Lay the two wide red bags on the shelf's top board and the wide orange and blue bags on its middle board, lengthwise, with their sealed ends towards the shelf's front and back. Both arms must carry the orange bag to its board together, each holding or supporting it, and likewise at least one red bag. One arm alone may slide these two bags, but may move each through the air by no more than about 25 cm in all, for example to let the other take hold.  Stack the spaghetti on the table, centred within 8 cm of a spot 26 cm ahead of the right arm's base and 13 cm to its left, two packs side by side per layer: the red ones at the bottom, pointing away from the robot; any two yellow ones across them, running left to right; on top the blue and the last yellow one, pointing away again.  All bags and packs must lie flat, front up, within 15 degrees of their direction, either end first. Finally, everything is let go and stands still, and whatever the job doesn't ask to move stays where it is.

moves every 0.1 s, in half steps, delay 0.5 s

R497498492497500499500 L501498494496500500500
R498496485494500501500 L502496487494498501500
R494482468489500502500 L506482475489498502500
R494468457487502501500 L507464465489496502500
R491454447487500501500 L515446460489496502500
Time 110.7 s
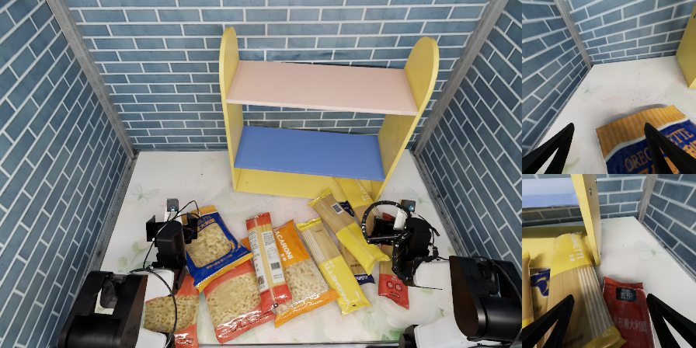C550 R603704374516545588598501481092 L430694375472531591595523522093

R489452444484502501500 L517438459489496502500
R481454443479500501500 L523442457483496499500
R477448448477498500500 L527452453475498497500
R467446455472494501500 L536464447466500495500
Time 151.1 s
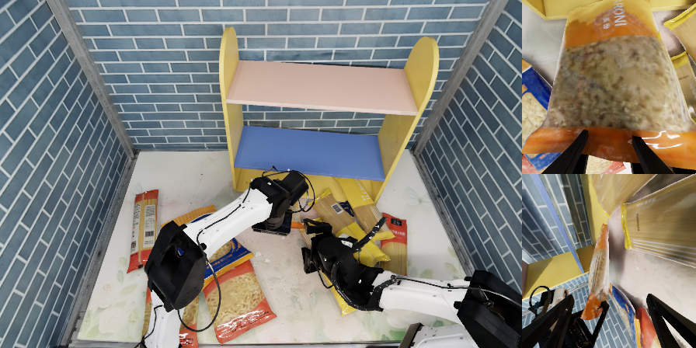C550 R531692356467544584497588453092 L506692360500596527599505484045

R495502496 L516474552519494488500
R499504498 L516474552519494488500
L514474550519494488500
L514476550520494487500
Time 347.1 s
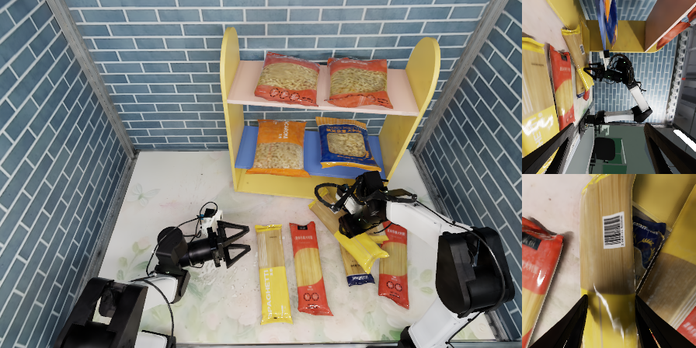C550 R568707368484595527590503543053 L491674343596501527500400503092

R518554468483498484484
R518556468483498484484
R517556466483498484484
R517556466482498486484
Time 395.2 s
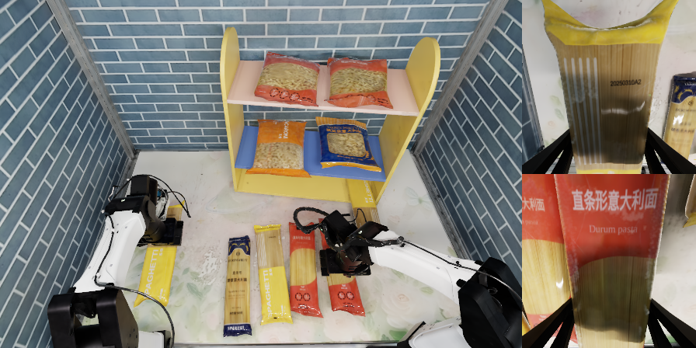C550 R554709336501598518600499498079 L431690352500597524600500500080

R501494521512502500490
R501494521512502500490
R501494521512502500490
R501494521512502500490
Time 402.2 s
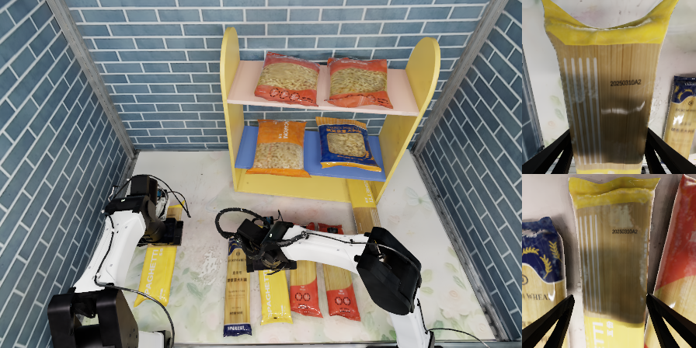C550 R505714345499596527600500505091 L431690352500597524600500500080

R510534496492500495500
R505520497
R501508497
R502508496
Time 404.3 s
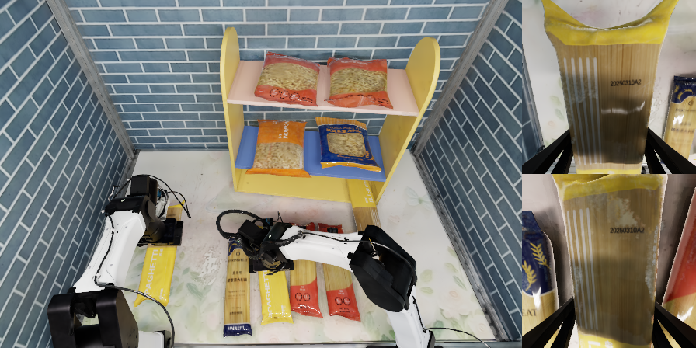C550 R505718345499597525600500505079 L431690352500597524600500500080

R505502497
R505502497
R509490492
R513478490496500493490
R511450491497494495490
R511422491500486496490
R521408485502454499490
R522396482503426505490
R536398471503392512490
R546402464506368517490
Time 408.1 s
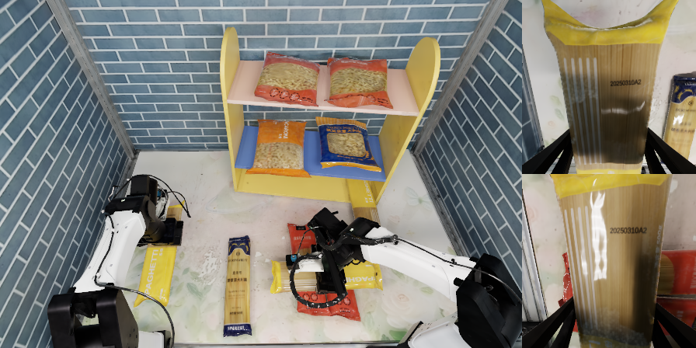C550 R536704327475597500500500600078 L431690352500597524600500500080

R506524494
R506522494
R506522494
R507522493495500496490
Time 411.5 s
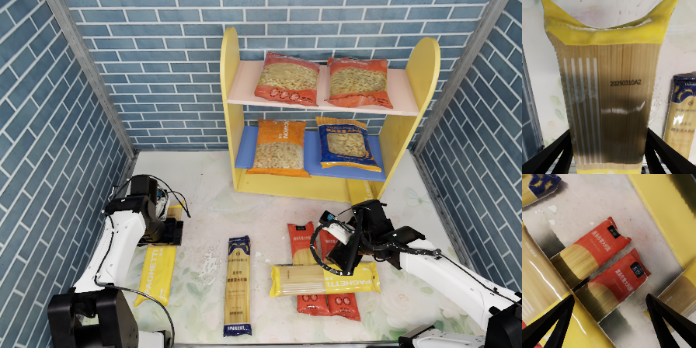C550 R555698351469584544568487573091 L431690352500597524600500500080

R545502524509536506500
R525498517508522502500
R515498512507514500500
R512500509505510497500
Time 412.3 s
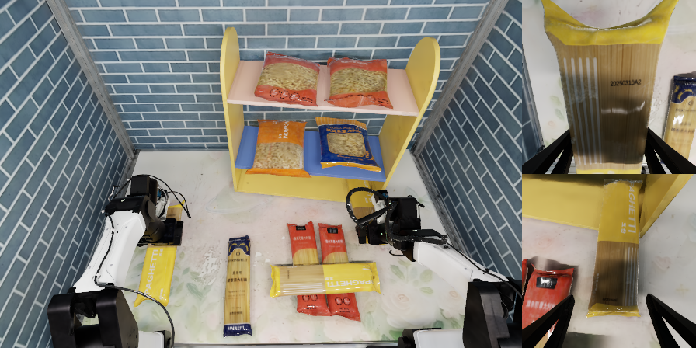C550 R585703366495579561600501507091 L431690352500597524600500500080

R504500502
hold
hold
hold
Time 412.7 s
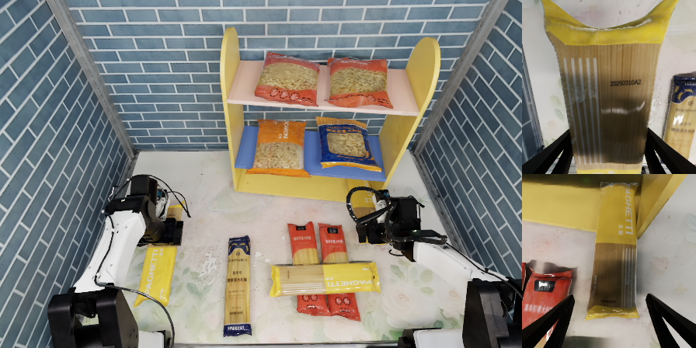C550 R586703367496579562600501505091 L431690352500597524600500500080

hold
R499504506503500501500
R501506513507504500500
R502512527512506500500
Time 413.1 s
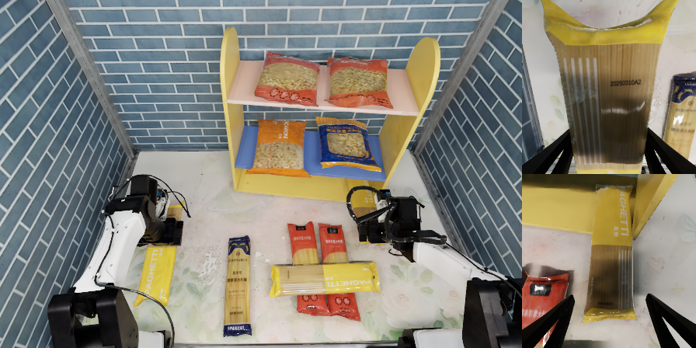C550 R587703368499578563600500502091 L431690352500597524600500500080

R503514538516510499500
R500526542514508500500
R498534542510506501500
R495534541507502500500
R495530541
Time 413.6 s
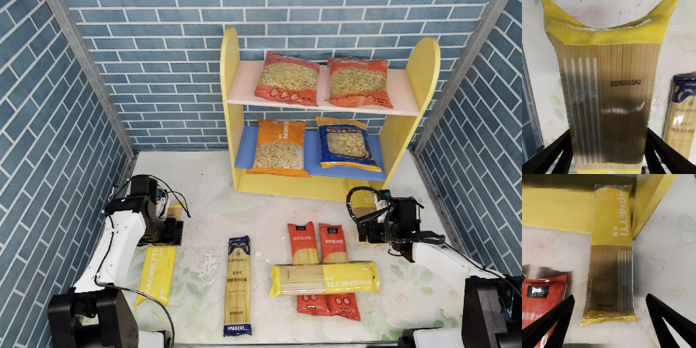C550 R587704368499577564600500501091 L431690352500597524600500500080

R495520538507500500500
R497514537504500500500
R497500533507500500500
R497498525
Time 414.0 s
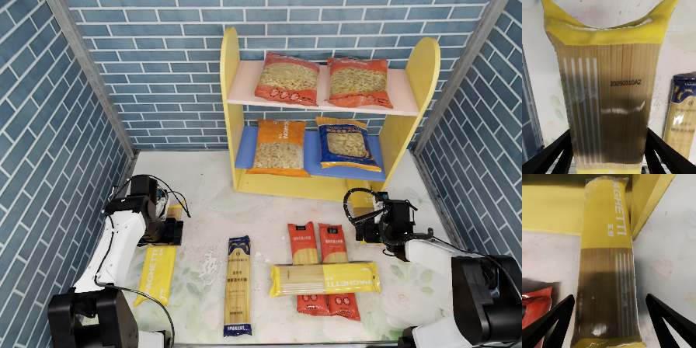C550 R588712372502576565600500497091 L431690352500597524600500500080

R498498515
R497498511
R497500507
R497500507
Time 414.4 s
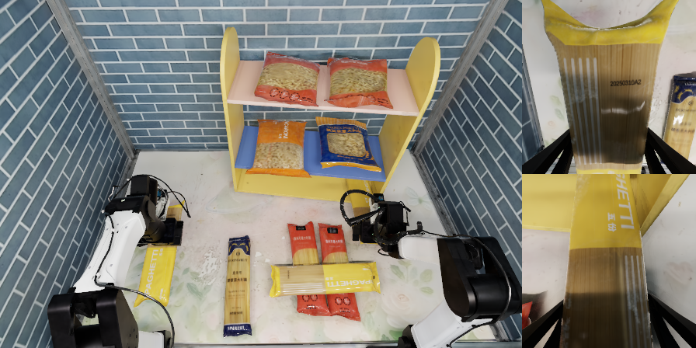C550 R588717376502576565600500496091 L431690352500597524600500500080

R497500507
R496500505
R497500502
hold
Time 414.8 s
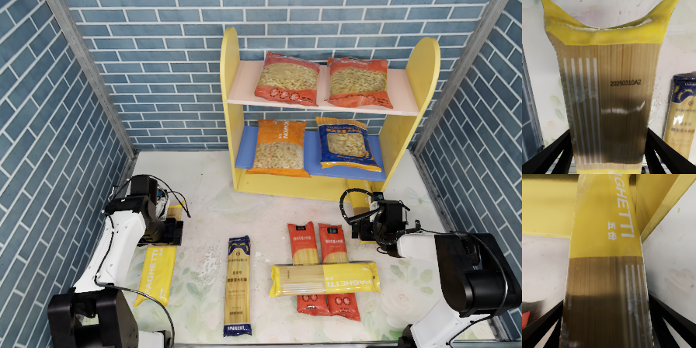C550 R588717378503575567600500496091 L431690352500597524600500500080

hold
R497500499497498499492
R497498499497498499492
R499498498497500499484
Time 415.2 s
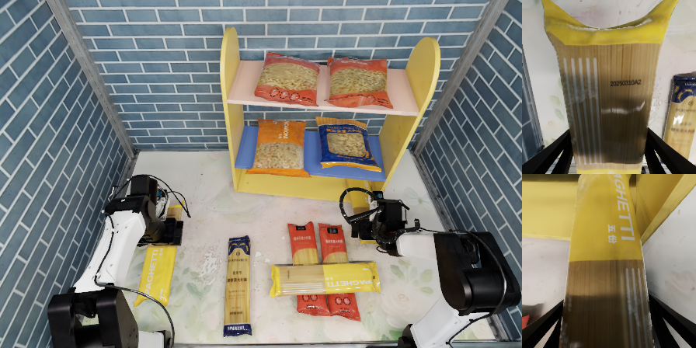C550 R588717379503574567600500496091 L431690352500597524600500500080

R501498497500500500484
R501496497500500500484
R501496497500500500484
R501496497500500500484
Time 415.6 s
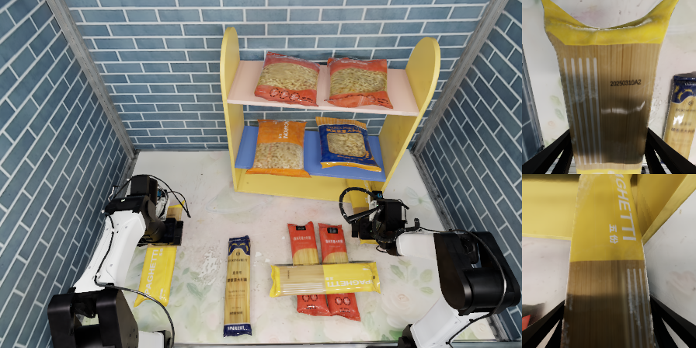C550 R587717379502575566600500496086 L431690352500597524600500500080

R501496497500500500492
R501496497500500500492
R501496497500500500492
R501496497
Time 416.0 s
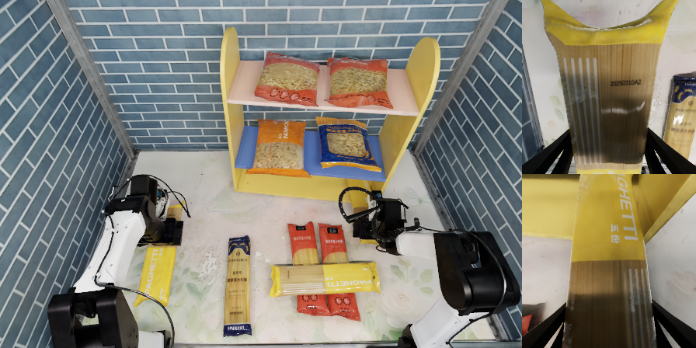C550 R587717379502575566600500496078 L431690352500597524600500500080

R501498497
R501498497
R501498497
R501498497
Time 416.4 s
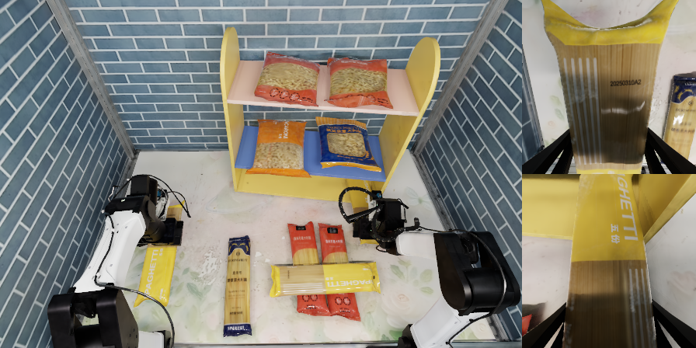C550 R587717379502575566600500496078 L431690352500597524600500500080

hold
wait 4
R500498493500496500490
R502500485500492500490
R504500465499480498490
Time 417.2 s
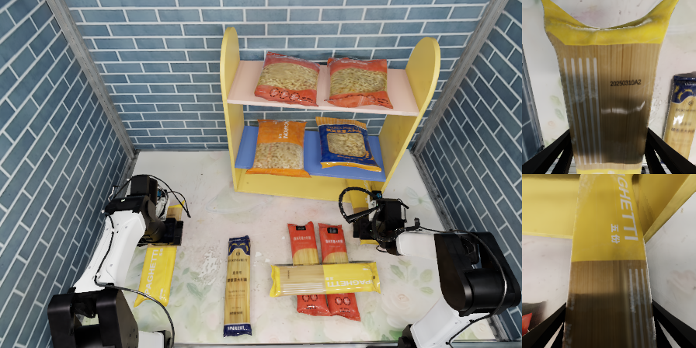C550 R587717378502576565600500496078 L431690352500597524600500500080

R503502448497472499490
R509504435496468500490
R512506429496466500490
R515504437497470499490
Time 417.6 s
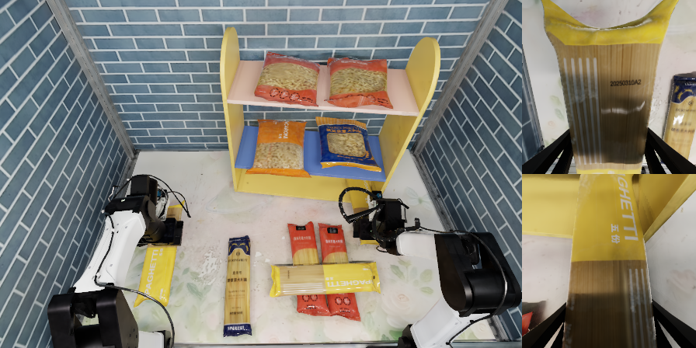C550 R587717378502576565600500497078 L431690352500597524600500500080

R516502446500476500490
R509500466500482500490
R505500481503486501490
R499500494503490501490
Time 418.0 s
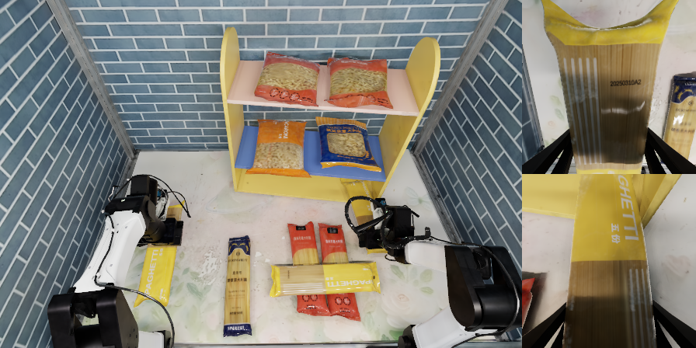C550 R589718369496578563600500506078 L431690352500597524600500500080

R496498498503492501490
R496498500503494501490
R496500500503494501490
R496500500504494502490
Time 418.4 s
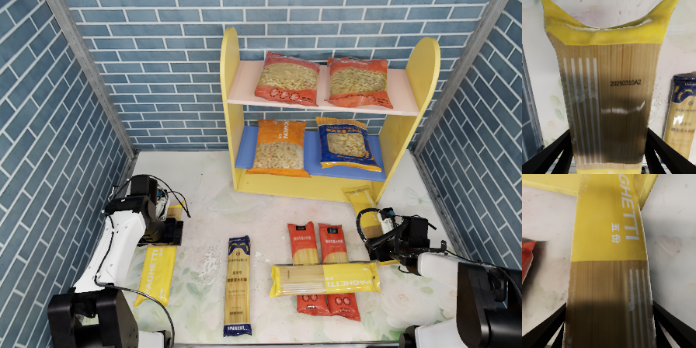C550 R593718361491579561599500514078 L431690352500597524600500500080

R496500500504494502490
R494500501504494502490
R495498503
R496498505
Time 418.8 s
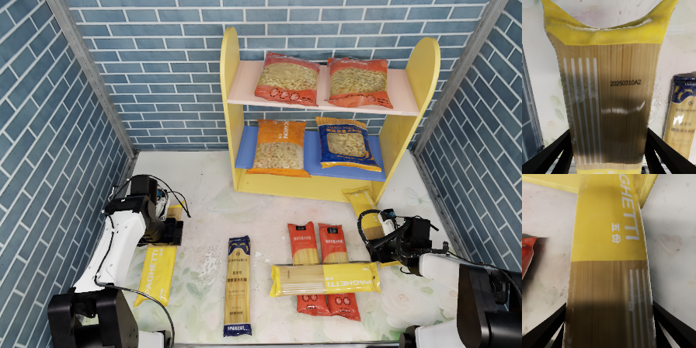C550 R593718360491579560599500515078 L431690352500597524600500500080

R496498505
R498498504
R498498504
R498498504
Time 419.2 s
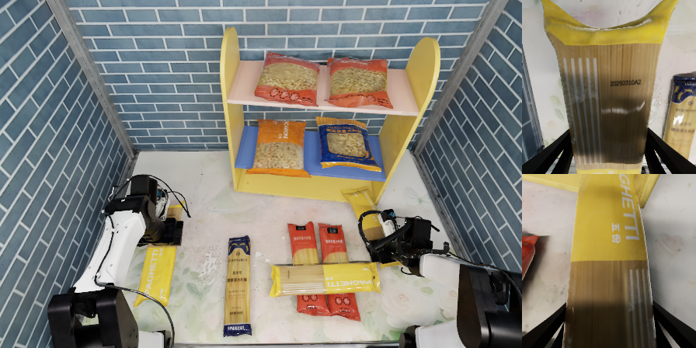C550 R593718360489579560599500517078 L431690352500597524600500500080

R498498504
hold
hold
hold
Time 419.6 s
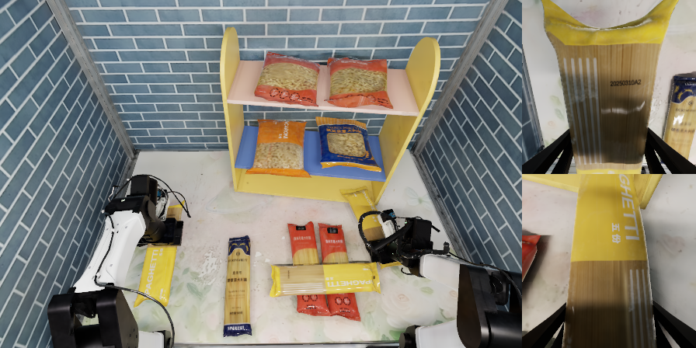C550 R593718360489579561598500518078 L431690352500597524600500500080

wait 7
R499500503500502500515
R499498503500502500515
R501498502502502499511
R504504495
R503508498493504497500
R502508503493504497500
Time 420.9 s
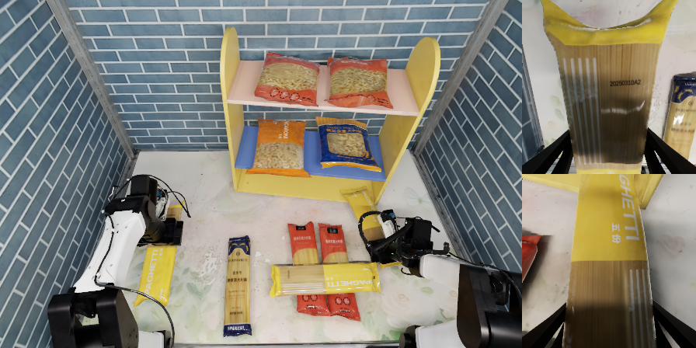C550 R593718360488578561598500518080 L431690352500597524600500500079

R498508523493504497500
R499504543495504496500
R496498559497504495500
R497498560497502495500
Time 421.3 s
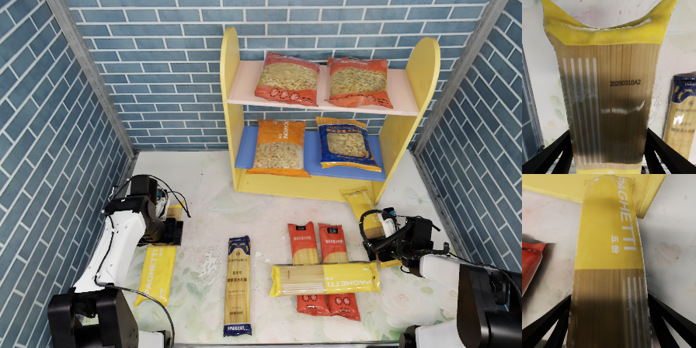C550 R592716362488576564598501518091 L431690352500597524600500500079

R498498546497502495500
R502498534497504495500
R505500516497504495500
R507502507497504495500
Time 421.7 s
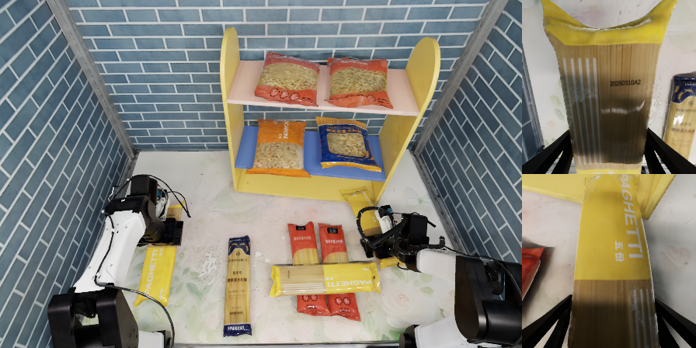C550 R591717365487577562598502518091 L431690352500597524600500500079

R507502503497504495500
R507502503497504495500
R507502503497504495500
R507502503497502495500
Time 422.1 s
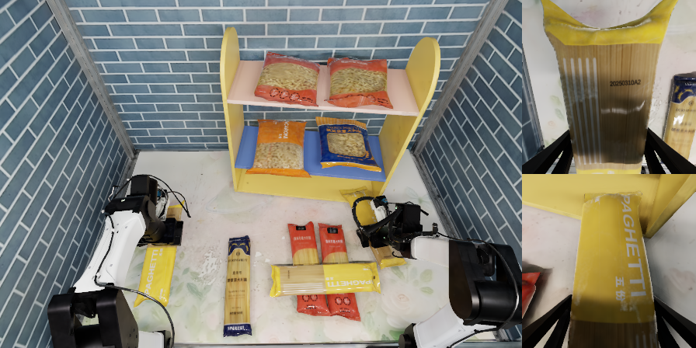C550 R590717373486577563598502519091 L431690352500597524600500500079

R507502503
R504502500
R502504496
R501504494
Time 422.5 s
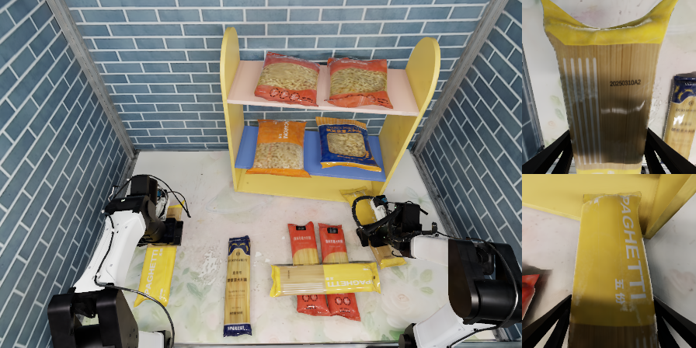C550 R590717373487577562598502518091 L431690352500597524600500500079

R500504496
hold
hold
hold
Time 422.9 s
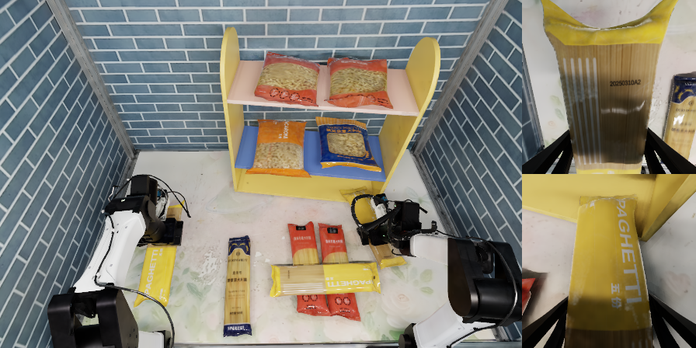C550 R590717374489577563599500517091 L431690352500597524600500500079

R498500501500500500492
R498500501500500500492
R500500500500500500484
R506500501500502500484
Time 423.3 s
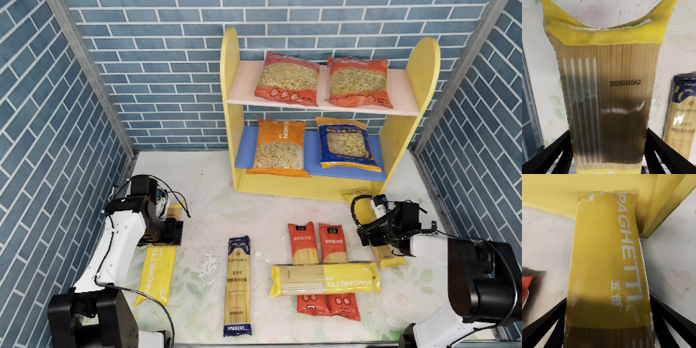C550 R590717373489578561599500517091 L431690352500597524600500500079

R506498501500502500484
R503500501500502500484
R503500501500500500484
R503498501500500500492
R503498501502500499492
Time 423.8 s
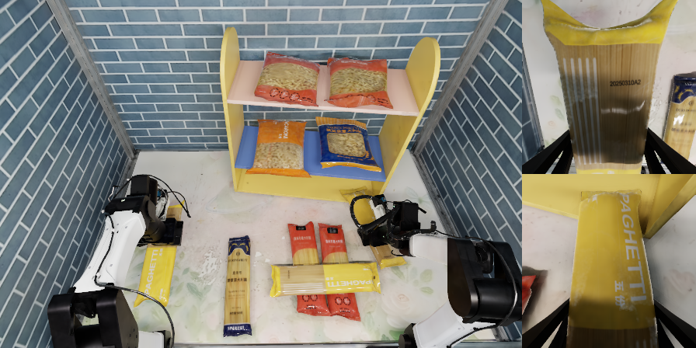C550 R590717373488578561598501518081 L431690352500597524600500500079

R500498500500500500492
R500500500
hold
hold
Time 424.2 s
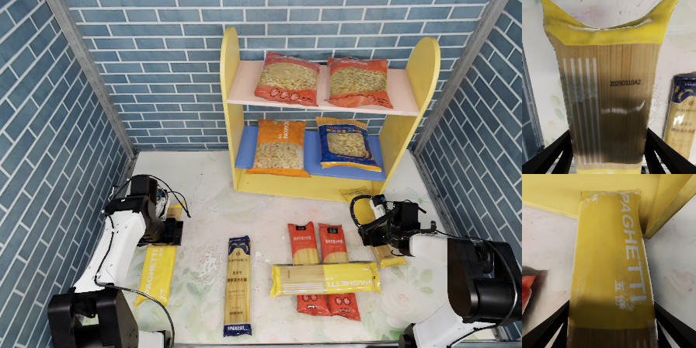C550 R590717373488578561598501518078 L431690352500597524600500500079

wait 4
R500496493
R500492486497500499490
R503480467496500500490
R503470448493498500490
R507452428491498501490
R508438418494496501490
R509420419502494503490
R507408428509490504490
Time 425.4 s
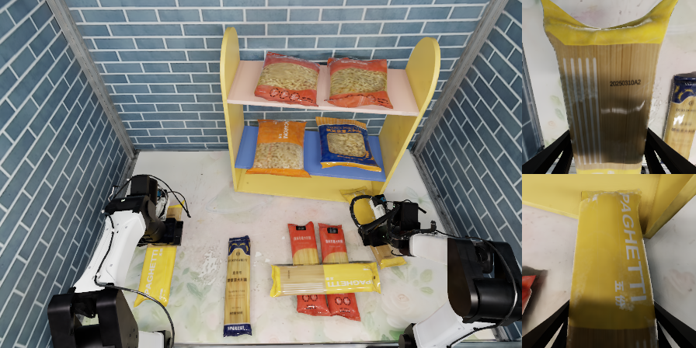C550 R590717373488579561598501518078 L431690352500597524600500500079

R481412443515470505490
R455420455518452506490
R412440472516420507490
R382446488519396507490
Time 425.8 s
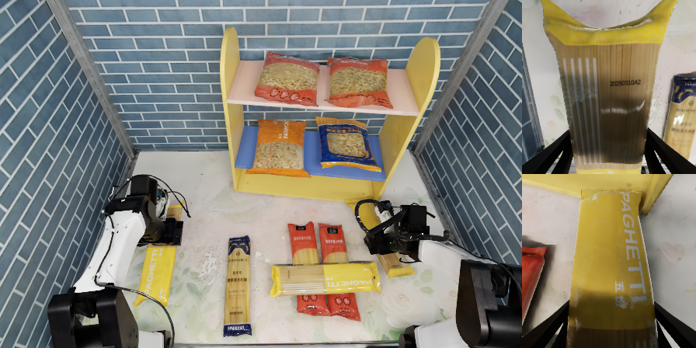C550 R592713361490584553599502517078 L431690352500597524600500500079

R362448508521378508490
R347450519525368510490
R341456516520366513490
R341460509515370517490
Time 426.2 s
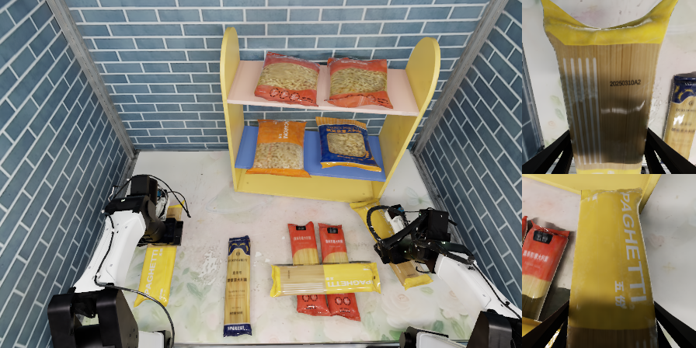C550 R592703350485584552596501527078 L431690352500597524600500500079

R352468512513384518490
R362474513513400520490
R395488502506426522490
R419498491501448521490
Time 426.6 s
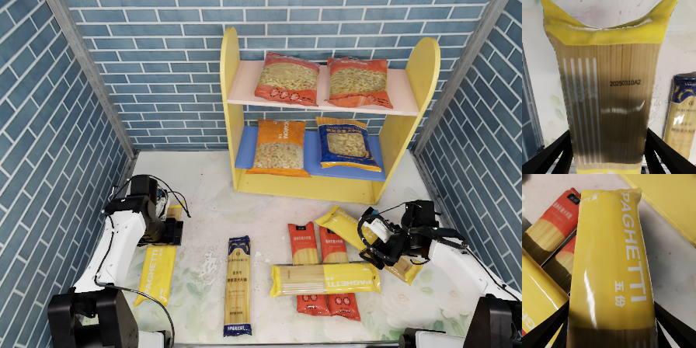C550 R575701349460585535569502573078 L431690352500597524600500500079

R447498483498468520490
R462496484498482520490
R467482485499488522490
R469476488499492522490
